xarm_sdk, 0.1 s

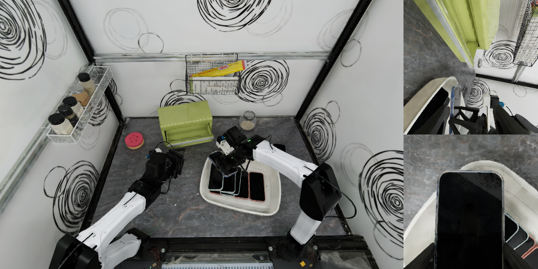R 320 -50 130, 22 31 -93, 48 -86 -18, 76. L 321 137 210, 81 -47 -36, 31 -18 93, 52. Camera -126 64 887, 64 -1 -77, -2 -100 0
right.set_servo_cartesian([320.2, -50.4, 130.0, -169.2, -19.6, 25.8])
right.set_gripper_position(685)
left.set_servo_cartesian([321.1, 137.1, 210.0, 110.8, 0.2, 59.9])
left.set_gripper_position(475)

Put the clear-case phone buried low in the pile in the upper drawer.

right.set_servo_cartesian([343.6, -13.3, 163.1, -164.0, -25.2, 33.1])
right.set_gripper_position(509)
left.set_servo_cartesian([321.1, 137.1, 210.1, 110.8, 0.1, 59.9])
left.set_gripper_position(471)
